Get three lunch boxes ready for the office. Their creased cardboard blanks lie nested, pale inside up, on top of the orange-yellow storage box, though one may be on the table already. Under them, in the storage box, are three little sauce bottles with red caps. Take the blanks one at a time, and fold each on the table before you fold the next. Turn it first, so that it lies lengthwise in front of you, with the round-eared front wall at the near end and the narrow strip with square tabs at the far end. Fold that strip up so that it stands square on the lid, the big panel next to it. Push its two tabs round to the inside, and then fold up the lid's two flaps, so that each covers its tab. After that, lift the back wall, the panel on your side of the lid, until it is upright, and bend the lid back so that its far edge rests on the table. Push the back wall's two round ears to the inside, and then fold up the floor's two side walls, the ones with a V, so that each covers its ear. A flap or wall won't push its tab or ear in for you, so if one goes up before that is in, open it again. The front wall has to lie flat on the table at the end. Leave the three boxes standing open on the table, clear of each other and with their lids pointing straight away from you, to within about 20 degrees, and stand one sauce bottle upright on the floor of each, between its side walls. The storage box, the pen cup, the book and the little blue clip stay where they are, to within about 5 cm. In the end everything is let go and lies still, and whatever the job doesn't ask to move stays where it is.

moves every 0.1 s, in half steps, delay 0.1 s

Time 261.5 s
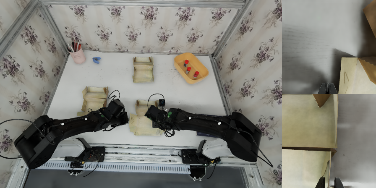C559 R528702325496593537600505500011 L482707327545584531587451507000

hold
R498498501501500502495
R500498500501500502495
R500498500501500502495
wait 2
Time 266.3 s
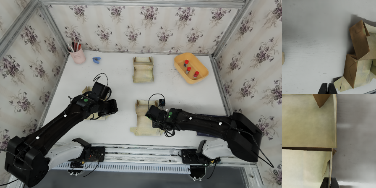C559 R528701325495592538600505500002 L469684332540587528589456508000

hold
R500500500499500498524 L471496498500496504500
R500500500499500498524 L443488493501492511500
R501486493500500500515 L400480490502486520500
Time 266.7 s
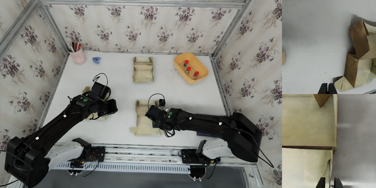C559 R528701325495592538600505500017 L467683332540587529589456509000

R500470488 L374474484501484527500
R502440478 L356476478500482532500
R500414468 L352480471497486536500
R510386478499500498518 L352482467494488538500
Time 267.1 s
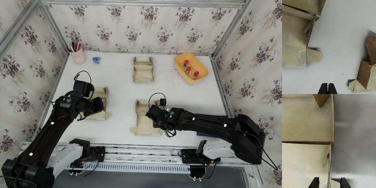C559 R527694323493592538600508501025 L445677332525589538591465522000

R525368495499500494518 L354482466493490536500
R562402541496496489513 L357480466493492536500
R596444576493490483500 L359480467493494536500
R620492597490482478500 L361478471493494536500
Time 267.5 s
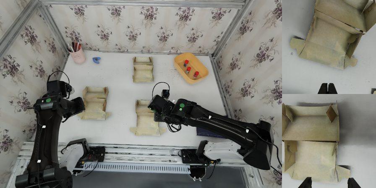C559 R530676327490591540599511499044 L423673329507591540592479533000

R608506602489470481500 L361476473495494535500
R588504606491462489500 L382482479493498529500
R578504617493458492500 L406488484493500525500
R573504624495456496500 L437492494495504519500
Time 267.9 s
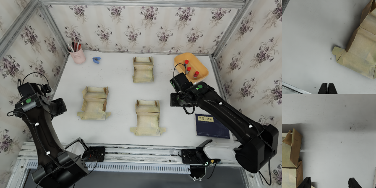C559 R551676344498594534600503499045 L402668325489592538590493543000

R571502630498456497500 L453494499497504515500
R572500631499458498500 L467492503500502512500
R575500632499458498500 L477496504500502509500
R577504631499460498500 L485498506501500506500
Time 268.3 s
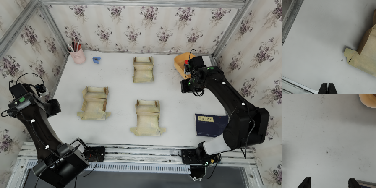C559 R567676364496595529599500511045 L397668324485592537591498541000

R580508625496462498500 L487498505
R581512617494464497500 L487498505
R581514615492464498500 L489500504
R581518610490466499500 L489500504
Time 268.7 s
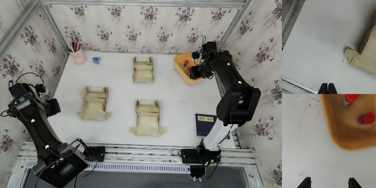C559 R583675387495595530597498523045 L396668324484592537592499540000

R584524607487468501500 L492500502
R558546573485472502500 L497502502
R532566540483478503500
R501576495478482506500
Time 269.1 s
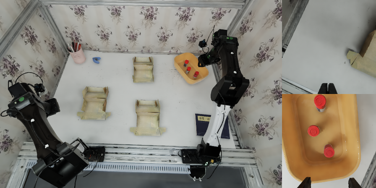C559 R598676408495595530594495532045 L395668325483591537591501541000

R485562495485486506500
R485542497492490507500
R487534501494494506500
R489524504497496506500
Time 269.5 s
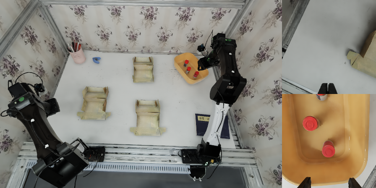C559 R599683406493597523593498537045 L395668325482591537591501541000

R490520506499496505500
R490520506499496505500
R488520507499496505500
R490520506499496505500
